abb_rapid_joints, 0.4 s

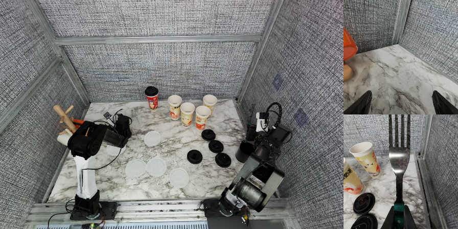R joints -44 77 41 5 -43 -15, 338 -471 193, 92 6 -38, 2 -99 -10, 12. L joints -16 122 53 49 -56 -30, 483 310 98, 74 65 -19, 68 -70 24, 85. Camera -170 -67 874, 66 0 -75, -2 -100 -2
T_ROB_R: MoveAbsJ [-44.2,76.7,41.2,5.0,-43.2,-15.5], vmax, fine, tool0;
T_ROB_R: g_MoveTo 11.6;
T_ROB_L: MoveAbsJ [-15.5,121.6,53.5,49.4,-56.1,-29.6], vmax, fine, tool0;
T_ROB_L: g_MoveTo 84.9;

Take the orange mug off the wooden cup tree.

T_ROB_R: MoveAbsJ [-55.4,72.9,27.5,35.4,-63.3,-7.8], vmax, fine, tool0;
T_ROB_R: g_MoveTo 5.4;
T_ROB_L: MoveAbsJ [-10.0,121.2,62.1,22.1,-67.7,-50.0], vmax, fine, tool0;
T_ROB_L: g_MoveTo 85.0;
